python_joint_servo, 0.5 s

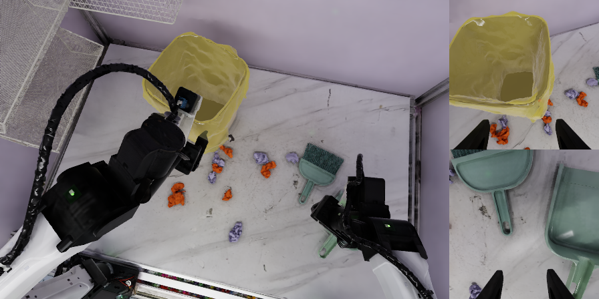R joints 7 89 62 -55 -5 32, 294 -253 93, 13 10 -99, -42 -90 -14, 45. L joints -34 89 94 -49 -19 -8, 384 111 306, 74 -12 -66, -26 -96 -11, 64. Camera 234 1 770, 25 6 -97, 22 -98 0
right.servo_j([0.115, 1.547, 1.084, -0.964, -0.093, 0.561])
right.gripper.move(0.045)
left.servo_j([-0.589, 1.556, 1.639, -0.853, -0.333, -0.144])
left.gripper.move(0.064)

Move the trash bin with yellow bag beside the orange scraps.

right.servo_j([0.222, 1.688, 1.250, -0.920, 0.076, 0.575])
left.servo_j([-0.571, 1.896, 2.127, -1.098, -0.199, -0.074])
left.gripper.move(0.057)
